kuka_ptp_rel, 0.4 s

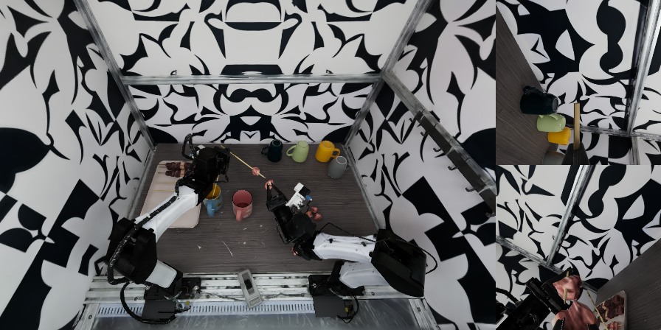R joints 57 76 26 62 37 55, 281 -57 268, 93 33 17, 30 -40 -87, 17. L joints -26 87 64 9 -7 -86, 446 105 279, 91 -33 -25, 20 -18 96, 3. Camera -128 41 909, 62 -2 -78, -2 -100 1

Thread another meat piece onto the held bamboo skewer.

R: PTP_REL {A1 0.02, A2 0.02, A3 0.24, A4 0.02, A5 0.63, A6 0.05}
R: GRIP(14.3)
L: PTP_REL {A1 -0.26, A2 0.14, A3 -0.04, A4 0.17, A5 0.00, A6 -0.07}
L: GRIP(0.0)
